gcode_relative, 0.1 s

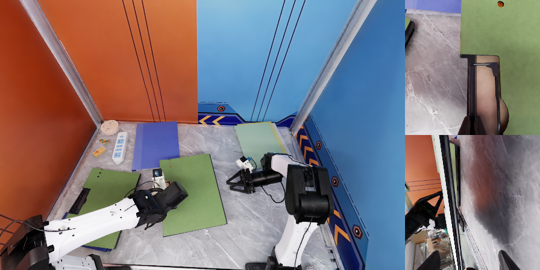R 297 -176 105, -5 94 -35, 1 -35 -94, 55. L 254 97 111, 61 7 -79, 16 -99 3, 6. Camera -56 -40 835, 65 -2 -76, -2 -100 1

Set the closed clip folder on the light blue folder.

T1 G91 G1 X0.0 Y0.0 Z0.0 A0.0 B0.0 C0.0 S55.8
T2 G91 G1 X9.3 Y4.9 Z0.3 A0.0 B-0.3 C-0.2 S0.0
